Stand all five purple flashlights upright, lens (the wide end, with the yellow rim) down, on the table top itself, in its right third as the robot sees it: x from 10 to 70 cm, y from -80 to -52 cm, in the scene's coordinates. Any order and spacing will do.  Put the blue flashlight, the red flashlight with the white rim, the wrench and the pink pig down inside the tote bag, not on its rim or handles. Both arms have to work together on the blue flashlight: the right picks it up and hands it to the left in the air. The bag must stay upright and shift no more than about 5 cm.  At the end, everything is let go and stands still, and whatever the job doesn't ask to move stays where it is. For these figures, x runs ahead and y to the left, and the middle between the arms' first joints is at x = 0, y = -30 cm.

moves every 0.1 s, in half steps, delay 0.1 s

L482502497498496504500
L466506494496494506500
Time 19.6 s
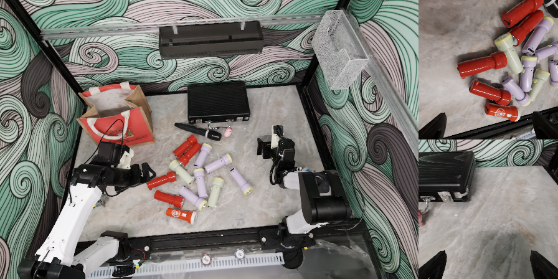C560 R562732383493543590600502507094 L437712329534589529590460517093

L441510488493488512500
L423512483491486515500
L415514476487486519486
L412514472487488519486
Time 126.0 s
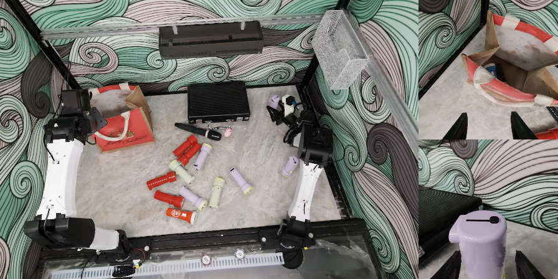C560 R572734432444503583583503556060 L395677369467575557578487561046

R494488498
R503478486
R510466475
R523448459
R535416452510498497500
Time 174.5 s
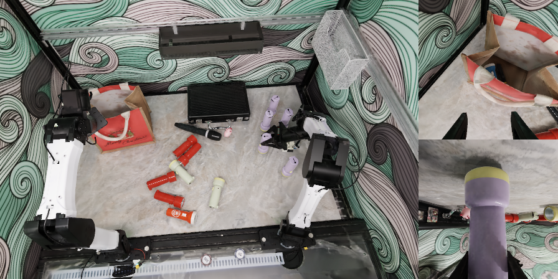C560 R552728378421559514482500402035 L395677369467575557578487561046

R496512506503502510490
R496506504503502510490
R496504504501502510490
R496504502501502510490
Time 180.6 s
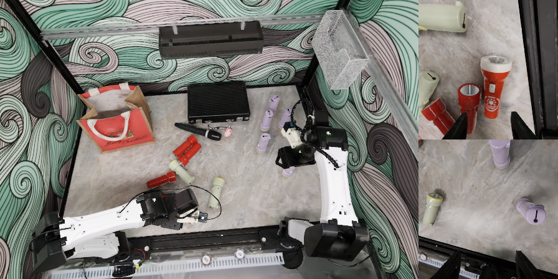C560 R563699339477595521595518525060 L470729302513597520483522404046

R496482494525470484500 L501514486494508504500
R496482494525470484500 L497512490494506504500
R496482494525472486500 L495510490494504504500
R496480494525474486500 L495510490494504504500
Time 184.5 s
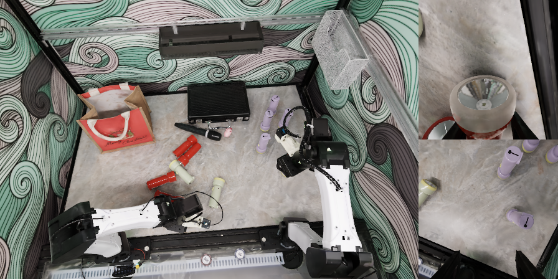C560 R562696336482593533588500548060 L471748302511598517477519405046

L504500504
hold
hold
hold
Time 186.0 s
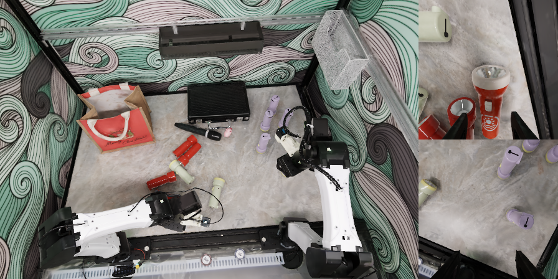C560 R562696336482593533588500548060 L472735301513598517477519405046

L493470491
L496478496
L500480498
L504478498
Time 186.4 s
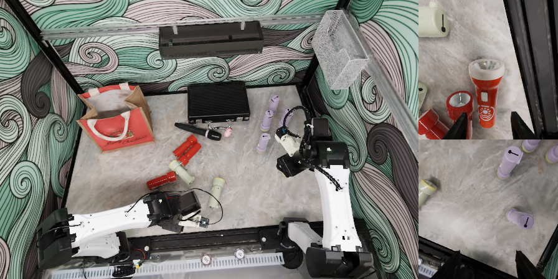C560 R562696336482593533588500548060 L470733300510598516477518404046

L506478498
L506480500
L502488502
L500496502
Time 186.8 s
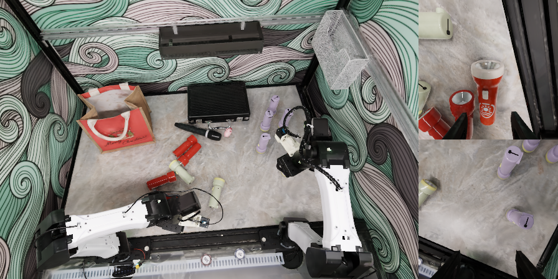C560 R562696336482593533588500548061 L471731300512598516478518404046

hold
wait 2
L502514504
L504530506500502500500
L505548510
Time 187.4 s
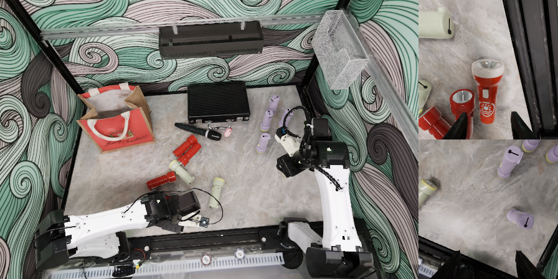C560 R562696336482593533588500548061 L471731300512598517478519404046

L501566510
L499558508
L501548510
L505542512
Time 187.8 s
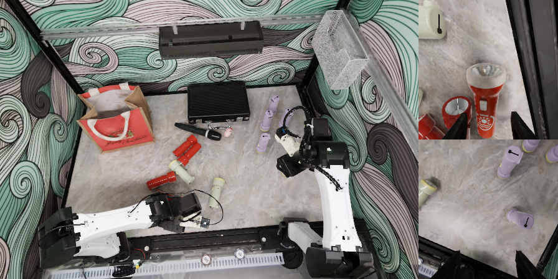C560 R562696336482593533588500548061 L471737300512598516478519404046

L503544510
L499546508
L498536506
L496532506
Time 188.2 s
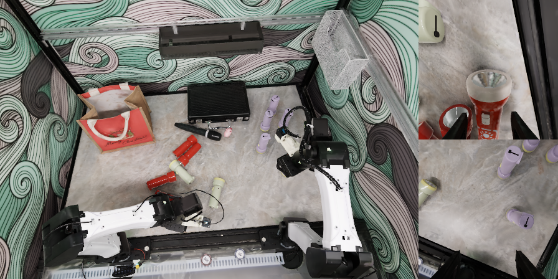C560 R562696336482593533588500548061 L472741302513598517478519404046

L496532506
L494534504
L492538503
L492538503
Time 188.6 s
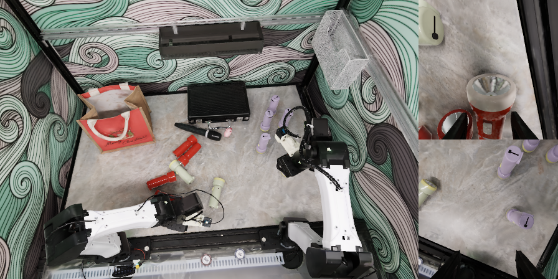C560 R562696336482593533588500548061 L473743302513598517478520404046

L492536503
L492530503
L492524501
L492520501
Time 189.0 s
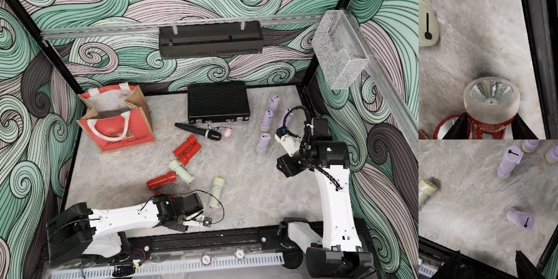C560 R562696336482593533588500548061 L473745303513598518478520404046

L488520499
L488522499
L488522499
L490518497
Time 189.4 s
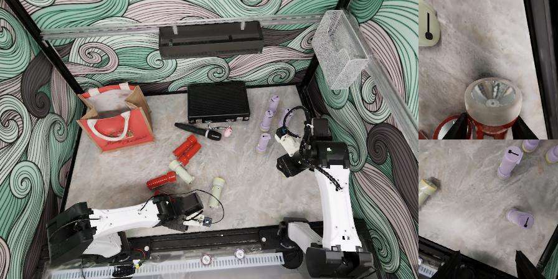C560 R562696336482593533588500548061 L473746303513598518478520405046

L496510498
hold
hold
hold
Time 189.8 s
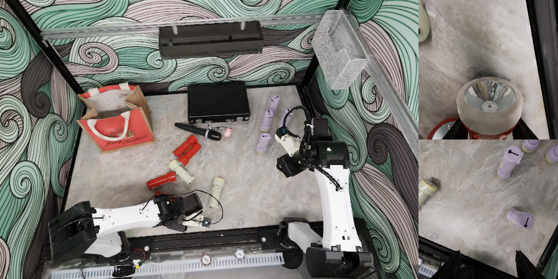C560 R562696336482593533588500548061 L472748303512598517477520405046

hold
hold
L498500498500500500495
L498500498500500500495
L498500500500500500494
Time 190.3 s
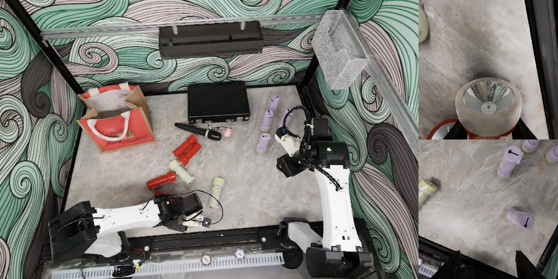C560 R562696336482593533588500548061 L472748303512598517477519405044

L500498500500500500494
L500498500500500500494
L502498500500500498494
L500498500500500500494
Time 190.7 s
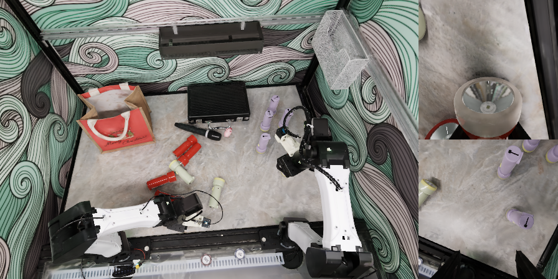C560 R562696336482593533588500548061 L472748303512598516477519405036

L500498500500500500494
L500498500500500500495
L500498500500500500495
L500498500500500500507
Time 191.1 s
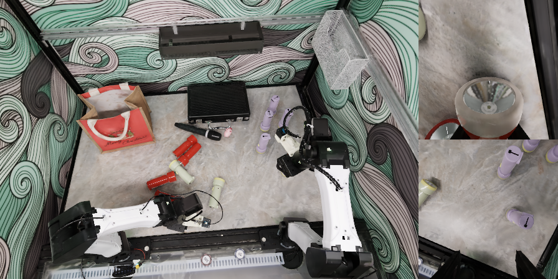C560 R562696336482593533588500548061 L472748303512598516477519405035

hold
hold
hold
L500482498500500500490
L498466494
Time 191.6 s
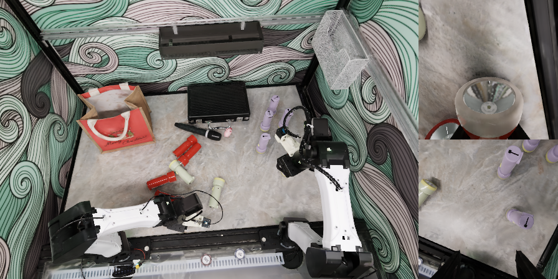C560 R562696336482593533588500548061 L472748303512598516477519405035

L499438490
L503416490
L498404500504496494490
L486406503504490496490
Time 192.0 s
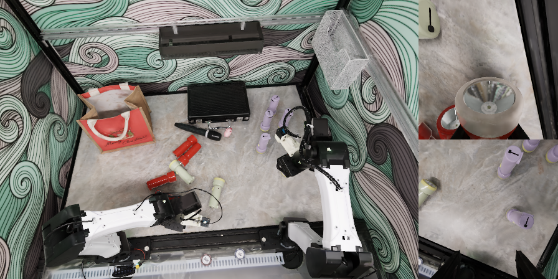C560 R562696336482593533588500548061 L471740302512598517477519405035

L471414514504484498490
L464418524506480500490
L459424539508474501490
L459426545508474499490
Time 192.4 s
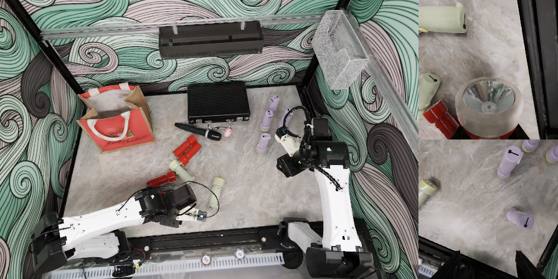C560 R562696336482593533588500548061 L469727304514597519483521404035

L458430551510472497490
L458430553512472497490
L458432557514472497490
L460434559516472495490
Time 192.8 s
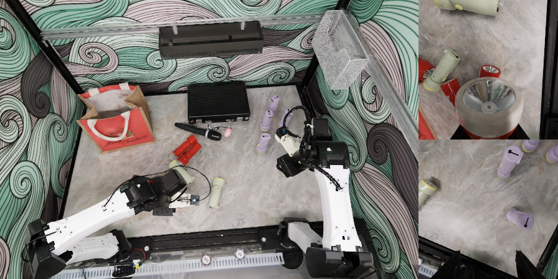C560 R562696336482593533588500548061 L463717312513596524499524403035

L457436563516472495490
L459438563518474495490
L459436567518474495490
L461438567519474493490
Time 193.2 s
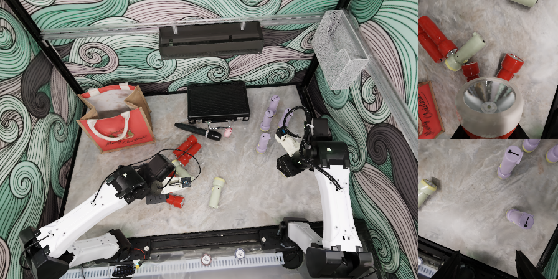C560 R562696336482593533588500548061 L456709321511595531515529405035

L461440567519474493490
L465446564518476495490
L476458550514482497490
L481466545512486499490
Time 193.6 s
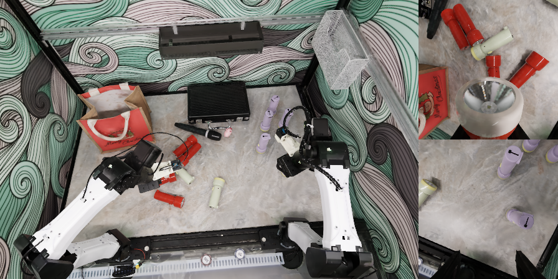C560 R562696336482593533588500548061 L450702331509592538530534411035

L483470541512486499490
L483470541512486499490
L487470537512488499490
L492474533510492499490
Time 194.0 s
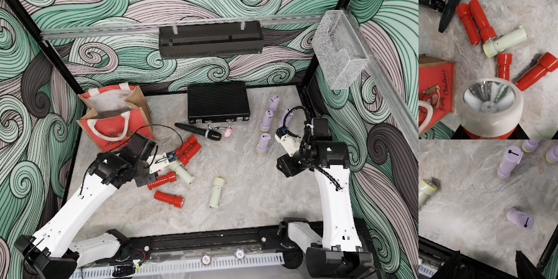C560 R562696336482593533588500548061 L446699335507591541537536414035

L494476530510492499490
L494478530510494499490
L494476530510492499490
L494476532512492499490
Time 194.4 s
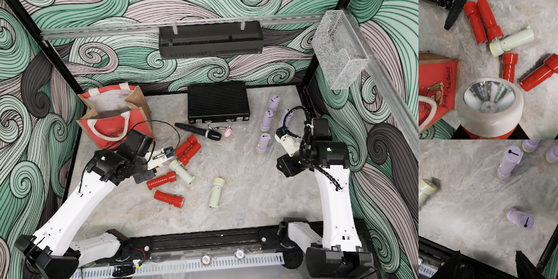C560 R562696336482593533588500548061 L445698337506590543540537416035

L494474530512492499490
L496478526510494499490
L500478524510496499490
L503482520510498501490
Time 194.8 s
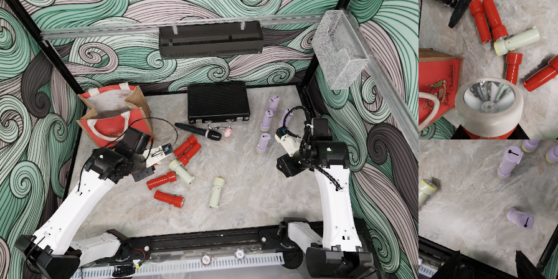C560 R562696336482593533588500548061 L444696339506590544542537417035

L503484518510498501490
L503484518510498501490
L503484518510498499490
L505484518508498499490
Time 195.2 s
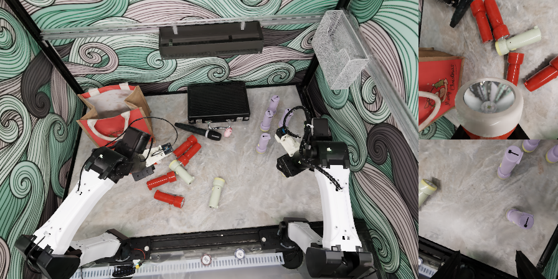C560 R562696336482593533588500548061 L443696339505590544543538418035

L505488514506500498490
L503492510
L502498504
hold
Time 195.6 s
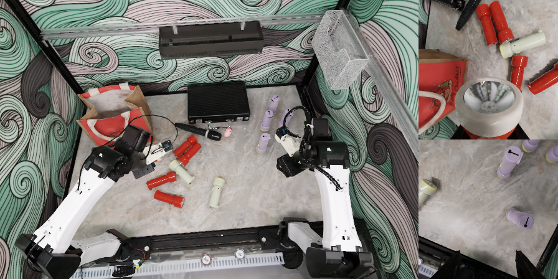C560 R562696336482593533588500548061 L444694341505588547543540419035

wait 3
L491492511502494498490
L482484525504488496490
L469474544508480495490
L462466555512476495490
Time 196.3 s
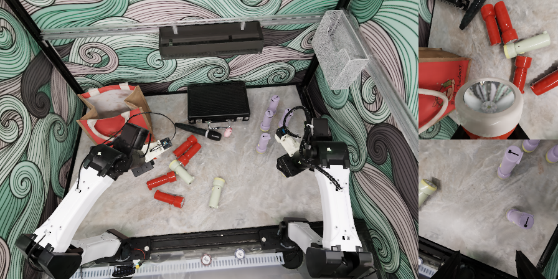C560 R562696336482593533588500548061 L442693344504587548546541421035

L460464561513472493490
L459462563515472491490
L457462565515470491490
L455462565515470491490
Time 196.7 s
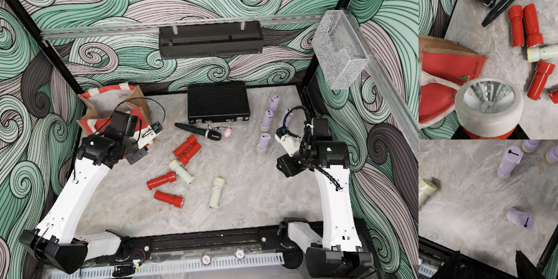C560 R562696336482593533588500548061 L435687354500584554557545431035

L455462567515468489490
L455462569515468489490
L453464567515468489490
L453464569515468489490
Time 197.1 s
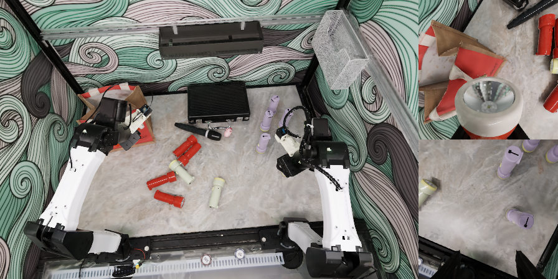C560 R562696336482593533588500548061 L428681364494580559569546444035

L451468567517466487490
L453468569517466487490
L451470569517466487490
L451470573519464487490
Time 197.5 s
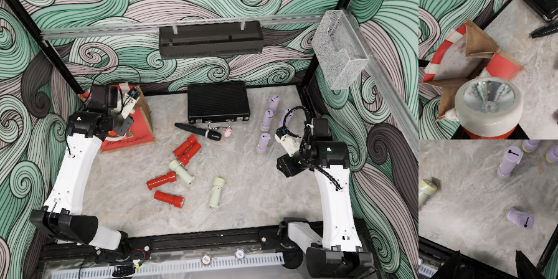C560 R562696336482593533588500548061 L420677375488576563579546459035

L449474573519464485490
L447478572519462485490
L447482572519460485490
L447486574519460483490
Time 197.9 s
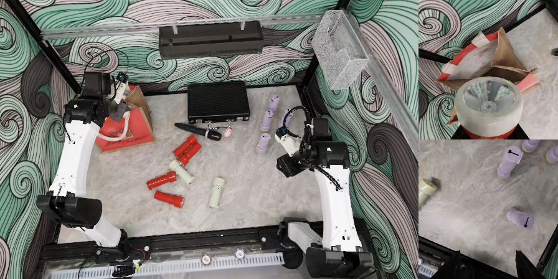C560 R562696336482593533588500548061 L412673387481572566587544477035

L447498572517456483490
L445506572515454481490
L445524566514452479490
L448538558512450479490
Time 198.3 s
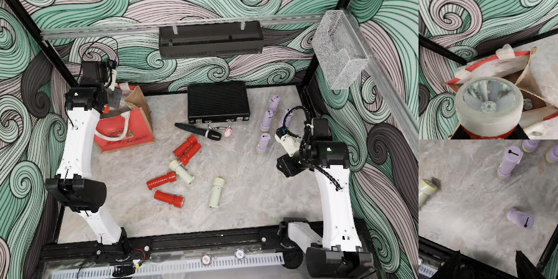C560 R562696336482593533588500548061 L404673399472569567592539498035

L455556539506448476490
L462564529504448474490
L469572512502448472490
L470578498498448472490
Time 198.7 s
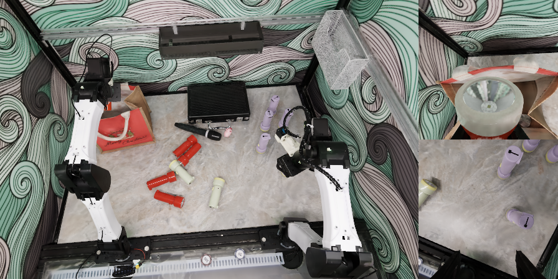C560 R562696336482593533588500548061 L399682407465571561594528520035

L471584490496448472490
L469594488494448472490
L469608486490448471490
L469614484488448471490
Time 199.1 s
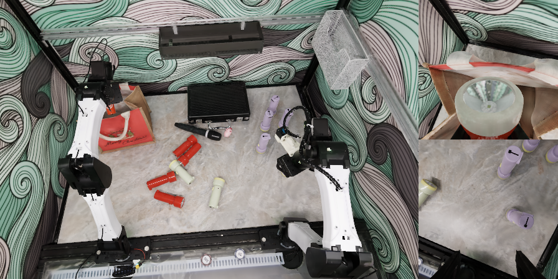C560 R562696336482593533588500548061 L395691407462575554590515542035

L471616480488446473490
L474614476490446473490
L482612473490448473490
L488610473488450475490
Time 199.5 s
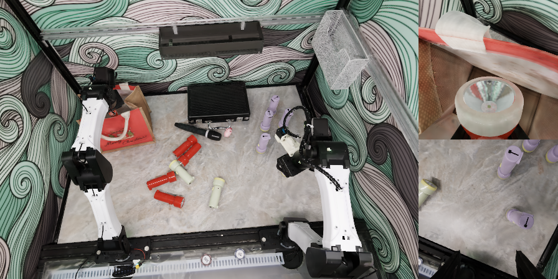C560 R562696336482593533588500548061 L391705407461582543579505562034

L505610482488458471490
L521612487486464469490
L533606486485472461490
L539594487485476455490
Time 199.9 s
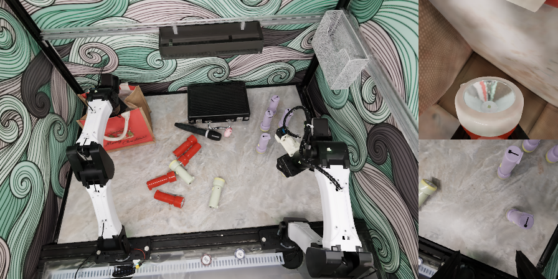C560 R562696336482593533588500548061 L392720406465588533566498575034

L543578487488482449490
L543568489490486445490
L543566487492492445490
L545564489494498447490
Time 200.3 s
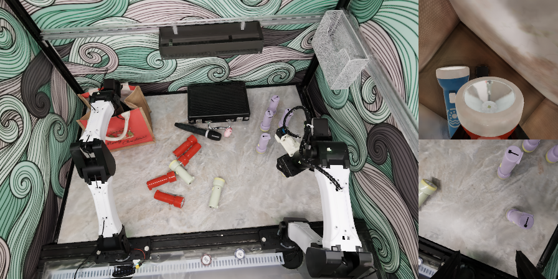C560 R562696336482593533588500548061 L397730407484594528558486580034

L543556489495502458490
L543554489497504464490
L539548491498506470490
L535542492498506474490
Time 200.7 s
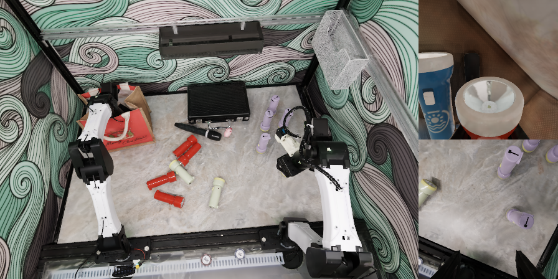C560 R562696336482593533588500548061 L401736407502596529555475580034

L526530494500506478490
L521524493499504484490
L519528487497506486490
L521526485497506486490
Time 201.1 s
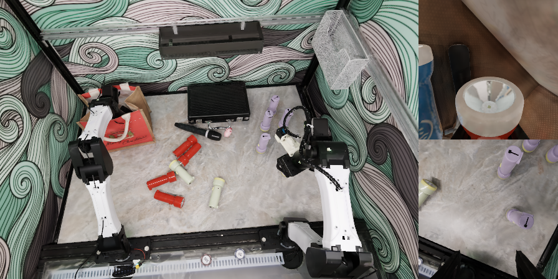C560 R562696336482593533588500548061 L404740408510594531554468578034

L521526485499508486490
L519522487499506486490
L515512487499506490490
L509504489499504492490
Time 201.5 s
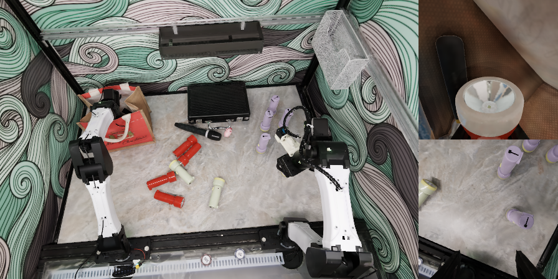C560 R562696336482593533588500548061 L407743408515594532554465577034

L507502486498504494490
L505504482496502496490
L505504482494502496490
L505502482494502496490
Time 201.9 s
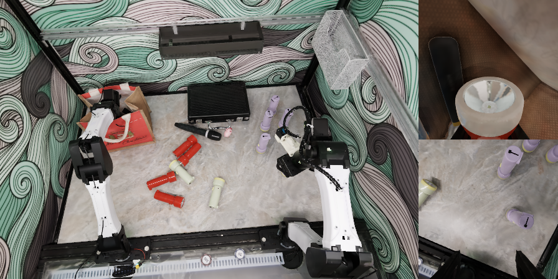C560 R562696336482593533588500548061 L407743408517593533554464576034

L505498484
L503498484
L503496488
L502492494
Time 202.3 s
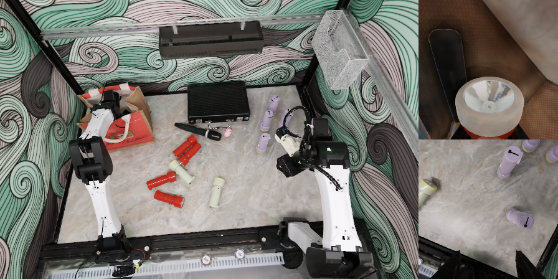C560 R562696336482593533588500548061 L408745407519593530554464576034

L500490498
L500490500
L500490502
L500492502
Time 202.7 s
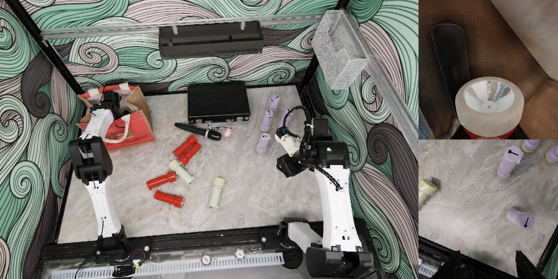C560 R562696336482593533588500548061 L408744406519594530554465576034

hold
hold
hold
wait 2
L500498502502500500514
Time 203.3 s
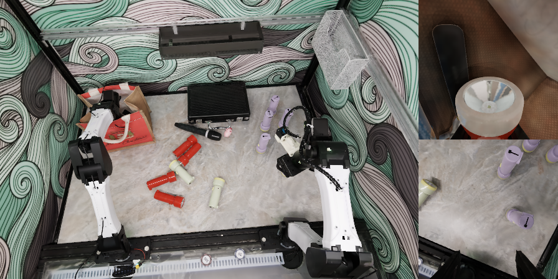C560 R562696336482593533588500548061 L408744406519594530554465576034

L500498502502500500513
L500500502502500500510
L500504500
L500510500
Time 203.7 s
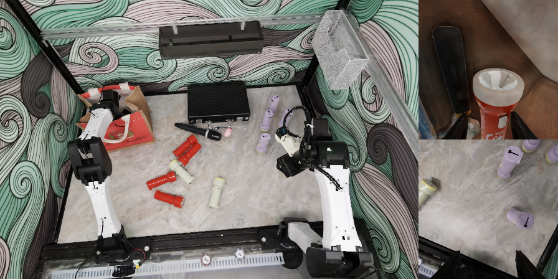C560 R562696336482593533588500548061 L408742406519593531554464576046

L500510498
L500490500
L500472500
L484448495495498510500
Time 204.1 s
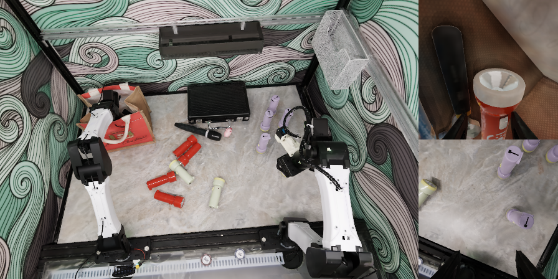C560 R562696336482593533588500548061 L408743406519593531554464576046

L468428492495496518500
L455432489492494533500
L447450478487492543500
L446468474484492551500
